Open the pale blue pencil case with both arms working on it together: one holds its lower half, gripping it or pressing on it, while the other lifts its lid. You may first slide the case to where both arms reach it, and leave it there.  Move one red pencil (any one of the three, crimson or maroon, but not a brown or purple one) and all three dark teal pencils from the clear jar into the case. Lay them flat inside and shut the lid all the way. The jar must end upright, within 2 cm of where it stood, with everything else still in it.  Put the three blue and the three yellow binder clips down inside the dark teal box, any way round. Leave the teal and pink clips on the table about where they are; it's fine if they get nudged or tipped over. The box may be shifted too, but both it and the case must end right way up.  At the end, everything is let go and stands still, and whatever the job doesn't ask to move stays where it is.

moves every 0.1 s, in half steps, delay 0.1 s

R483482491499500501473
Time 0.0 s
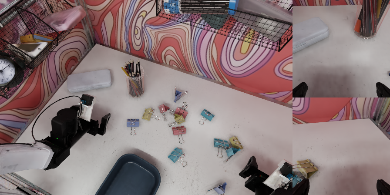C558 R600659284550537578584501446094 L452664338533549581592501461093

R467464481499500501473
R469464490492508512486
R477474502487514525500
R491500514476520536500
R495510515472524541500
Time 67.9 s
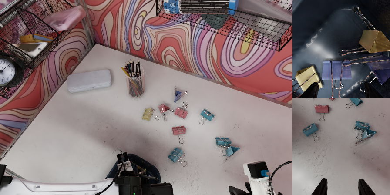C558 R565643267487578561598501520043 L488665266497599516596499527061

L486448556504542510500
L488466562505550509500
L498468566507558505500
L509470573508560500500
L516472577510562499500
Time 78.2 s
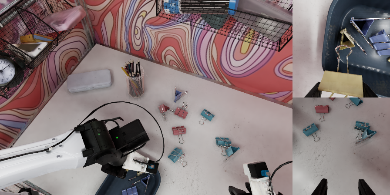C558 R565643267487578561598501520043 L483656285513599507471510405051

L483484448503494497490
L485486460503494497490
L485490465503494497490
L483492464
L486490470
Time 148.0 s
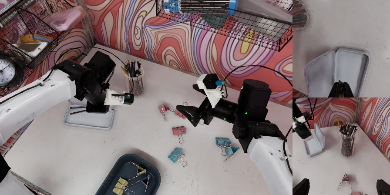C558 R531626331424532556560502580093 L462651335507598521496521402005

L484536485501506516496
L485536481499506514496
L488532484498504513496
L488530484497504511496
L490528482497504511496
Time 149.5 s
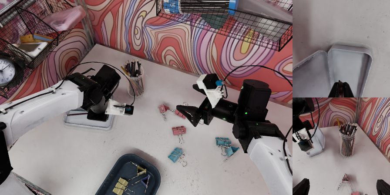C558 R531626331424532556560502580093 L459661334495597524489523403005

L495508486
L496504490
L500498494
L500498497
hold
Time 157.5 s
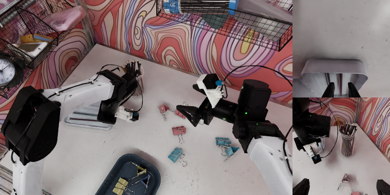C558 R531626331424532556560502580093 L458673332468595502493499400018

L493514501
L493510501
L492510500
L492510500
L493508498
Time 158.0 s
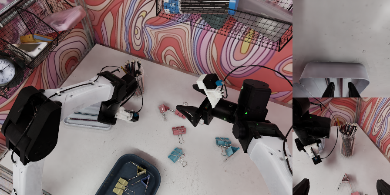C558 R531626331424532556560502580093 L458674332468595502493500400018

L496504501
hold
hold
hold
L496506501
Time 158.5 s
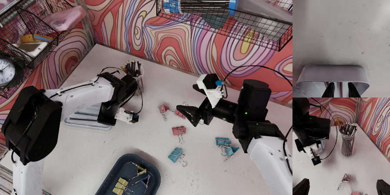C558 R531626331424532556560502580093 L458675332469595502491499400018

L494512500
L493516501
L493518501
L493516504
L493516504
L496510504
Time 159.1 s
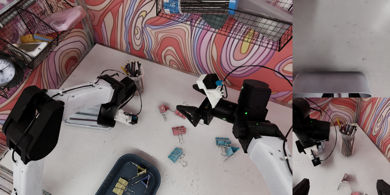C558 R531626331424532556560502580093 L457678331468595501491499400018

L500500500
hold
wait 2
L500500500500498500482
L500498500501498499482
L500498497500498500495
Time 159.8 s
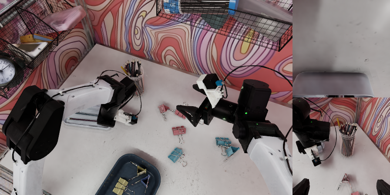C558 R531626331424532556560502580093 L456678331468595502491499400005

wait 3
L500478497
L499458499
L500420500
L503380503
L508350512512494492496
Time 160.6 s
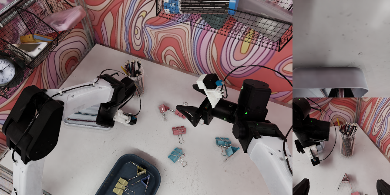C558 R531626331424532556560502580093 L456675331466594500492497400006

L504336510519490488496
L500342508526484484496
L497352511532478482496
L498362515535474479496
L502364523538470476496
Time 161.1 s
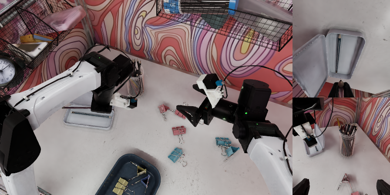C558 R531626331424532556560502580093 L458649334474596511499511401006

L506370527541470474496
L507374529541470471496
L508378530543470470496
L511376536543468470496
L515380538543468467496
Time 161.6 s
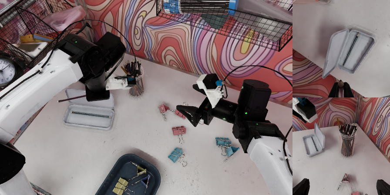C558 R531626331424532556560502580093 L460630338486595528519530407006

L518384538544468465496
L518392535543468464496
L525390539544470460495
L530388545547470457496
L534386547548470454496
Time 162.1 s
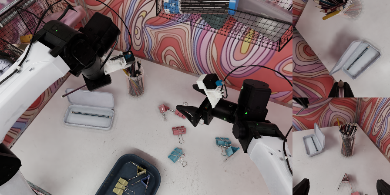C558 R531626331424532556560502580093 L463616344495590543542541419006

L537388547548470451496
L541388549548472451496
L546392548548474449496
L550390549549474447496
L553392549548474446496
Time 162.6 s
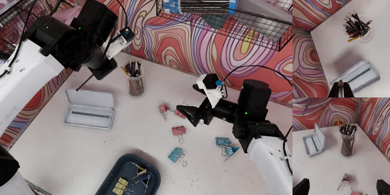C558 R531626331424532556560502580093 L469607351505581558564543436006

L553398549547474444496
L556406549545476443496
L556410549545476443496
L558410550544478441496
L561406550545478440496
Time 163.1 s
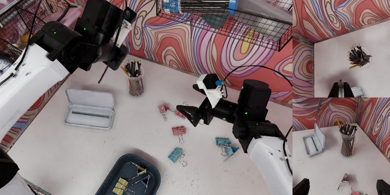C558 R531626331424532556560502580093 L478601359514568572582534453006

L561410550543480440496
L557420545540482445496
L549428542535486449496
L537440532529490463496
L531448528526492469496
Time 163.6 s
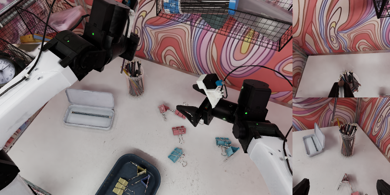C558 R531626331424532556560502580093 L486595365522551583592517466006

L531452526523492471496
L533458524521492473496
L531462523521494476496
L530462521520494477496
L529462520520494477496
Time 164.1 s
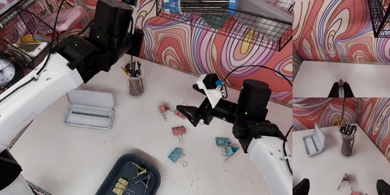C558 R531626331424532556560502580093 L490594368524543587595508470006

L526458520520494477496
L522460515518496481496
L516460512515496487496
L514464509515498489496
L514464506513498491496
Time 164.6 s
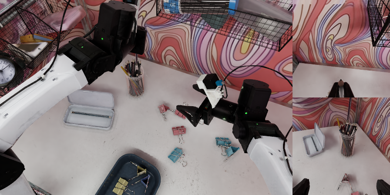C558 R531626331424532556560502580093 L492593370524539589596503472006

L513462505513498491496
L513462505513498491496
L510464505512500492496
L505470506510500493496
L501474504507500493496
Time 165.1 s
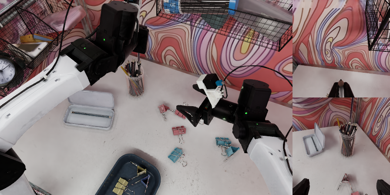C558 R531626331424532556560502580093 L493591371525536590596502473006

L500482503
L500490500
hold
hold
hold
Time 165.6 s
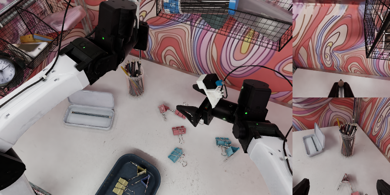C558 R531626331424532556560502580094 L494588371526532591596500473006

hold
L501518504
L502534509
L504536510
L504548507
L504546507
L503550506
L501540504
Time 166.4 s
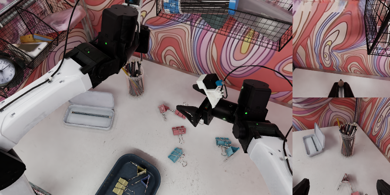C558 R531626331424532556560502580094 L495593372526532591596500473006

L501532501
L501528501
L500532500
L499534499
L499532499
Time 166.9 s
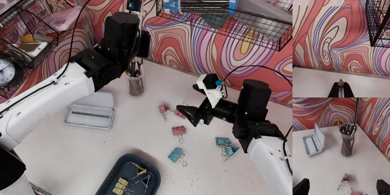C558 R531626331424532556560502580094 L495597373526532591596500473006

L499524499
L499516499
L497510497
L497512497
L497510497
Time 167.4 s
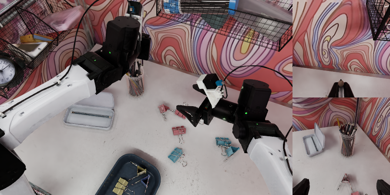C558 R531626331424532556560502580094 L495600373526532591596500473006

L497502497
L497498497
L499496499
L499494499
L499492499
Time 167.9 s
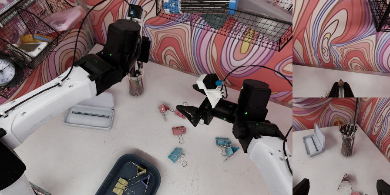C558 R531626331424532556560502580094 L495602373526534591596500473006

L499490499
L499490499
L499492499
L499492499
L499492499
L499494499
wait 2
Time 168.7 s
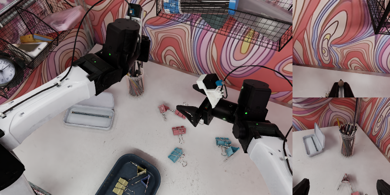C558 R531626331424532556560502580094 L495601372526533591596500472006

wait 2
L499506501
L497512503
L497518503
L497522503
L497520503
L496520504
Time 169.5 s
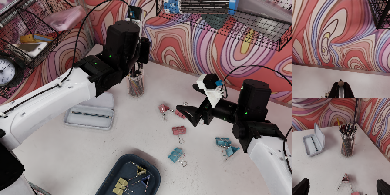C558 R531626331424532556560502580094 L495603372526533591596500472006

L496520504
L496518504
L496518504
L496518504
L496518504
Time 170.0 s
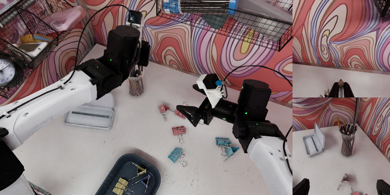C558 R531626331424532556560502580094 L495606372526533591596500472006

L496520504
L496518504
L496520504
L496520504
L496520504
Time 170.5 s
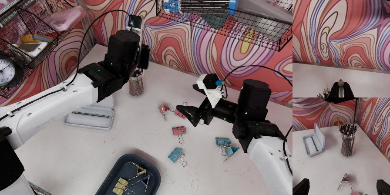C558 R531626331424532556560502580094 L495609372526533591596500472006

L496520504
L496522504
L496524504
L496524504
L496524504
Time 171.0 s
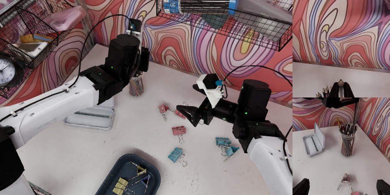C558 R531626331424532556560502580094 L495612372526533591596500472006

L497524506
L497524506
L497528506
L497532506
L497532506
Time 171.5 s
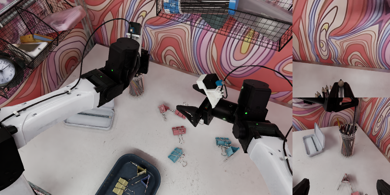C558 R531626331424532556560502580094 L495614372527532591596499472006

L497532506
L497536506
L497536506
L497538506
L498540507
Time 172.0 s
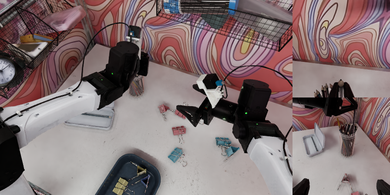C558 R531626331424532556560502580094 L494616372527532591596499472006

L498540507
L498544507
L498548507497498506495
L498550507497498506495
L500552508497498506496
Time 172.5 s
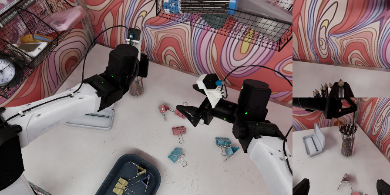C558 R531626331424532556560502580094 L494618371527531591596499472006

L500556508495498507496
L500556508495498507496
L500562508495498507496
L500566508494498508496
L498566510494498508496
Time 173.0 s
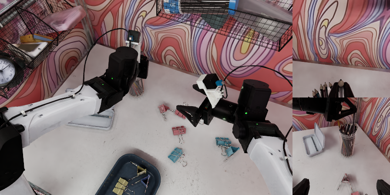C558 R531626331424532556560502580094 L494619371527530592596498472006

L500566508494498508496
L498564507494498508496
L498564507494498508496
L498564507494498508495
L498566507495498507496
